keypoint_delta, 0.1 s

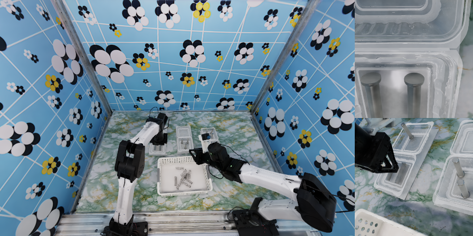R 91 709 389, -61 49 62, 79 45 42, 30. L -104 822 500, -1 99 11, 100 1 -1, 23. Camera 878, 1 75 66, 100 -1 0

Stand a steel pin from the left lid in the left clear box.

R500500500497498498504502502 L499514507506499505497500505
